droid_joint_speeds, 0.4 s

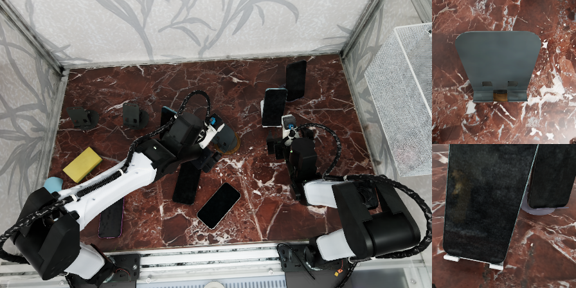R joints 10 93 20 50 10 -7, 381 -267 77, 92 -1 -40, 6 -98 18, 91. L joints -43 99 68 -19 3 6, 325 -14 123, 41 -47 -78, -76 -65 -1, 90. Camera 13 -34 864, 39 0 -92, -5 -100 -2

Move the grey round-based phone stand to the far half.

[0.00, 0.00, 0.00, 0.00, 0.00, 0.00, 0.00, 0.01, 0.01, 0.01, -0.01, 0.01, 0.01, 0.00]
